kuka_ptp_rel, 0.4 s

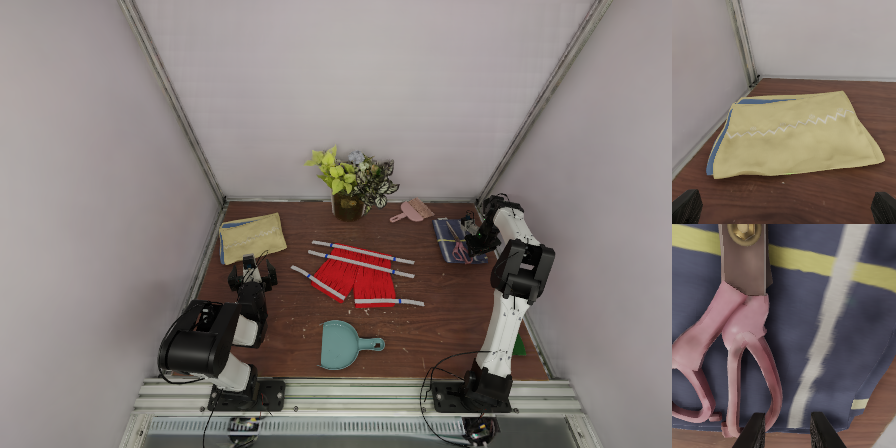R joints -17 139 121 -71 4 -30, 454 -454 41, 1 -7 -100, 23 -97 7, 25. L joints -6 90 9 71 -23 2, 351 341 117, 94 31 -16, 29 -95 -11, 95. Camera -98 64 895, 63 0 -78, 0 -100 0

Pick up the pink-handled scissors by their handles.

R: PTP_REL {A1 0.07, A2 -0.02, A3 0.02, A4 -0.04, A5 0.01, A6 0.08}
R: GRIP(23.9)
